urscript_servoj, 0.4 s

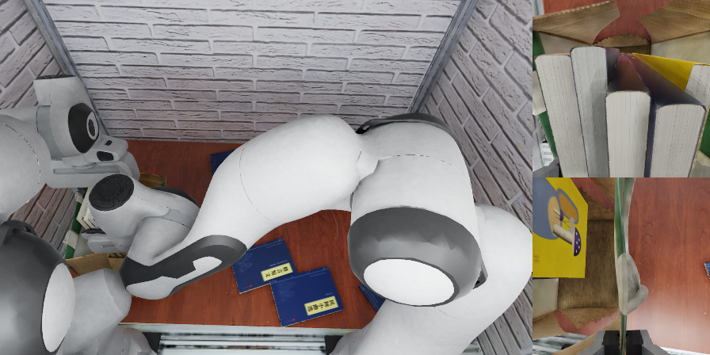R joints 39 10 31 -128 -15 144 121, 194 230 227, 11 12 -99, 10 -99 -11, 4. L joints 34 -31 -25 -152 -10 105 60, 304 351 290, -30 -3 -95, 7 -100 1, 57. Camera -115 -40 891, 63 -1 -78, 1 -100 3
servoj([0.6857, 0.1714, 0.5484, -2.2323, -0.2622, 2.5102, 2.1186]) # right
rq_move(242) # right
servoj([0.5905, -0.5465, -0.4322, -2.6558, -0.1748, 1.8377, 1.0400]) # left
rq_move(69) # left

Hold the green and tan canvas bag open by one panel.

rq_move(255) # right
servoj([0.6005, -0.4266, -0.4364, -2.7031, -0.1648, 1.9649, 1.0519]) # left
rq_move(204) # left
